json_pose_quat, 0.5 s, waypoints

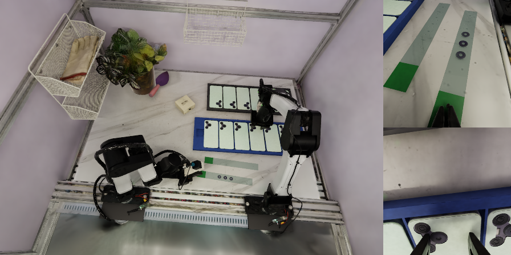R 378 -283 29, -1 -2 -100, -10 -99 2, 39. L 118 -3 14, 16 -86 -49, -98 -18 -1, 3. Camera -158 34 919, 49 1 -87, 7 -100 2
{"right": {"position": [0.378, -0.283, 0.029], "rotation": [0.008, 0.999, -0.050, -0.004], "gripper": 0.039}, "left": {"position": [0.118, -0.003, 0.014], "rotation": [0.321, 0.661, -0.556, 0.389], "gripper": 0.003}}

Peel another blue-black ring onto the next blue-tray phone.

{"right": {"position": [0.357, -0.264, 0.060], "rotation": [-0.001, 0.999, -0.043, -0.004]}, "left": {"position": [0.117, 0.000, 0.009], "rotation": [0.317, 0.668, -0.558, 0.377], "gripper": 0.004}}
